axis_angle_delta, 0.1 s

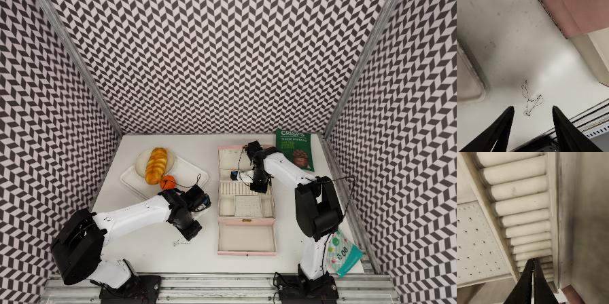R 352 -154 84, 7 3 -100, 98 -18 7, 0. L 188 117 62, 5 -4 -100, -70 -71 -1, 57. Camera -104 -41 894, 63 1 -78, 0 -100 -1

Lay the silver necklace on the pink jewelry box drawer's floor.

right position: -0.2 -0.3 -1.3; rotation: -0.34 0.89 -0.32 1.6
left position: -0.9 0.7 -1.5; rotation: 0.64 0.77 0.00 2.9; gripper: 5.8
